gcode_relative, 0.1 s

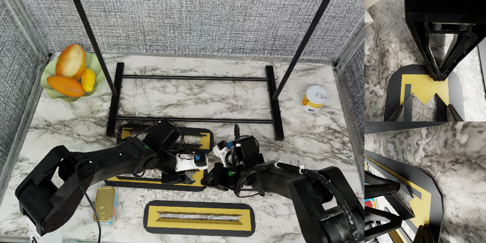R 251 -100 14, 7 73 -68, -1 -68 -74, 0. L 271 -51 25, -3 -63 -78, -100 4 1, 44. Camera -42 -30 893, 50 0 -87, 1 -100 0

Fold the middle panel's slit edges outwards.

T2 G91 G1 X0.0 Y0.0 Z0.0 A0.0 B0.0 C0.0 S44.8
